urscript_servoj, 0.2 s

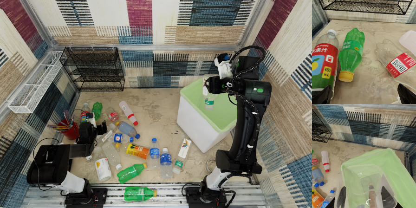R joints -8 97 142 -83 -21 -11, 375 -298 443, 76 25 -60, 25 -96 -8, 52. L joints 1 89 24 40 -3 -4, 392 321 76, 89 8 -44, 10 -99 2, 93. Camera -107 -49 914, 61 -1 -79, -1 -100 0
servoj([-0.1384, 1.6933, 2.4741, -1.4565, -0.3693, -0.1915]) # right
rq_move(111) # right
servoj([0.0167, 1.5563, 0.4194, 0.6938, -0.0611, -0.0651]) # left
rq_move(0) # left

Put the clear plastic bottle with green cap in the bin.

servoj([-0.1947, 1.6522, 2.1437, -1.2544, -0.3844, -0.1681]) # right
rq_move(173) # right
